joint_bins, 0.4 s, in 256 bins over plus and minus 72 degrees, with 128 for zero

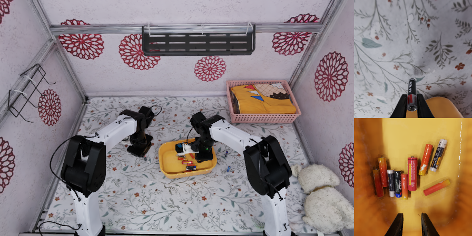R joints 31 121 93 -58 -9 -61, 343 -68 51, -1 16 -99, 100 5 0, 23. L joints -20 116 88 -63 0 -84, 352 178 66, 0 0 -100, 90 -44 0, 13. Camera -105 1 882, 63 3 -78, 2 -100 -3

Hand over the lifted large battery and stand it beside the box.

128 129 122 135 128 129 65 128 129 122 135 128 128 0
